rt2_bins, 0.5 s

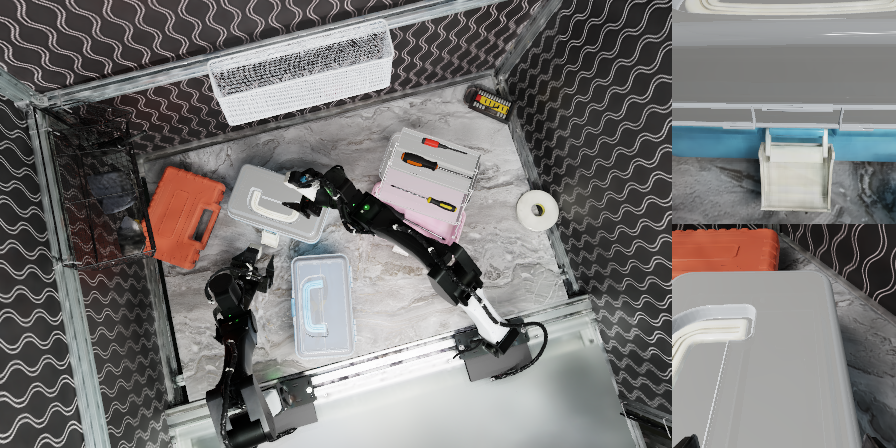R 517 126 136, 46 77 -43, 85 -53 -5, 75. L 378 255 75, 73 -43 -53, -52 -85 -2, 66. Camera 212 85 1246, 17 -4 -98, -26 -97 0

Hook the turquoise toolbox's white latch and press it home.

0 128 128 128 128 128 128 70 128 128 128 127 129 128 73
